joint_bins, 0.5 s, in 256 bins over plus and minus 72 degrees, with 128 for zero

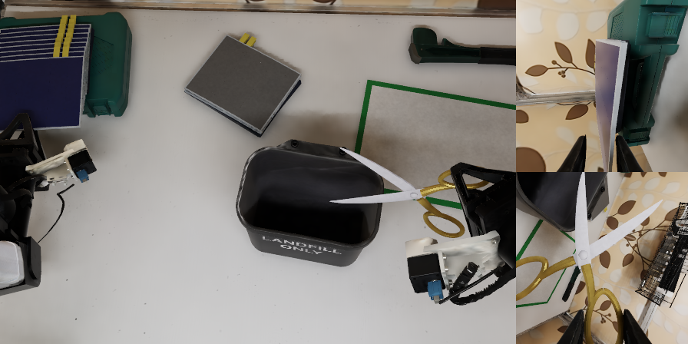R joints 11 46 59 -44 -11 -107, 258 -222 299, 79 35 -51, 39 36 85, 35. L joints 14 110 27 74 10 92, 429 382 104, 99 7 -14, -14 -1 -99, 28. Camera 14 -22 908, 39 4 -92, 2 -100 -4

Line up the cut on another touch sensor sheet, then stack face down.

128 128 128 128 128 128 0 128 128 128 128 128 128 78
